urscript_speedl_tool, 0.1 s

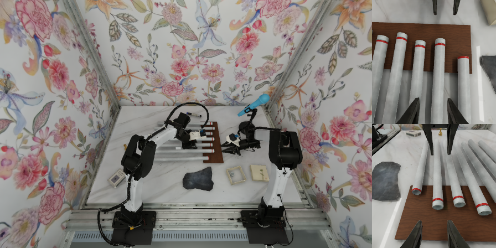R 222 829 492, -92 39 -1, -1 1 100, 32. L 55 805 503, 59 81 5, 5 3 -100, 36. Camera 887, 0 77 63, 100 0 0

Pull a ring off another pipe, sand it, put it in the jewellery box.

speedl(in_tool([-0.023, 0.005, 0.017, -0.05, 0.00, -0.04]), a=5) # right
rq_move(166) # right
speedl(in_tool([-0.014, -0.004, 0.016, 0.00, 0.00, 0.00]), a=5) # left
rq_move(157) # left
